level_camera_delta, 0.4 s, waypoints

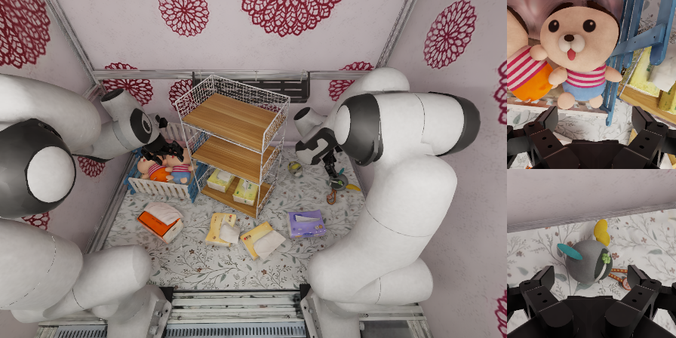R 363 754 646, 57 82 -9, -16 0 -99, 85. L -324 670 607, 22 97 11, 98 -22 1, 85. Camera 878, 1 76 65, 100 -1 0

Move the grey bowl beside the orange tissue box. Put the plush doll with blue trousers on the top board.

R534538498500500500500 L487542505506501482500
